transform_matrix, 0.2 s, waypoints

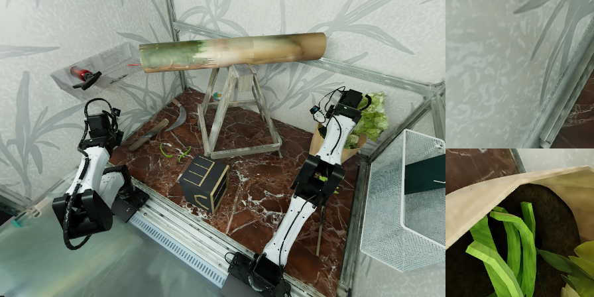R 605 -347 188, 60 -10 -79, 71 -40 59, 4. L 144 497 150, 42 74 -53, 50 -68 -54, 22. Camera -117 -236 782, 54 32 -78, 51 -86 0
right matrix: 0.376 0.706 0.600 0.605 0.912 -0.398 -0.103 -0.347 0.166 0.586 -0.793 0.188; gripper: 0.004
left matrix: 0.756 0.501 0.421 0.144 0.039 -0.677 0.735 0.497 0.654 -0.539 -0.531 0.150; gripper: 0.022

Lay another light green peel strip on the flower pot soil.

right matrix: 0.388 0.710 0.587 0.606 0.908 -0.404 -0.111 -0.350 0.159 0.576 -0.802 0.180; gripper: 0.001
left matrix: 0.755 0.502 0.421 0.144 0.041 -0.677 0.735 0.497 0.654 -0.538 -0.532 0.150
